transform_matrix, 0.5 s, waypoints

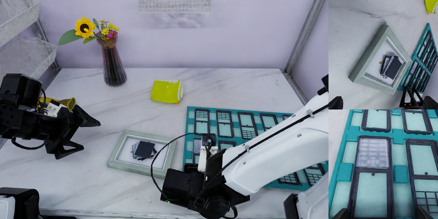R 170 -126 35, 78 -10 -62, -7 -99 7, 69. L 209 206 125, 42 -56 -72, 40 -60 70, 85. Camera -148 -32 558, 73 5 -68, 5 -100 -2
right matrix: 0.624 -0.070 0.778 0.170 0.014 -0.995 -0.100 -0.126 0.781 0.073 -0.620 0.035; gripper: 0.069
left matrix: 0.817 0.396 0.418 0.209 0.575 -0.600 -0.556 0.206 0.031 0.695 -0.718 0.125; gripper: 0.085

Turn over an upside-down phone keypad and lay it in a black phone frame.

right matrix: 0.589 -0.084 0.804 0.177 -0.056 -0.996 -0.063 -0.110 0.806 -0.008 -0.592 0.049; gripper: 0.070
left matrix: 0.818 0.394 0.418 0.209 0.574 -0.601 -0.556 0.206 0.032 0.695 -0.718 0.125
